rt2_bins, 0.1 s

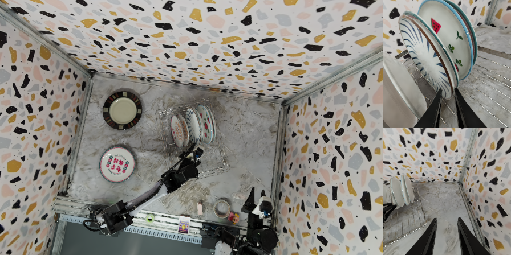R 282 -378 297, 92 -10 -38, -10 -99 4, 36. L 430 -103 117, 85 -27 -45, -39 -90 -20, 22. Camera 399 -89 1119, 12 2 -99, 16 -99 0

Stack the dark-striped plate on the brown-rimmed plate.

0 128 128 128 128 128 128 157 129 125 127 128 128 128 197
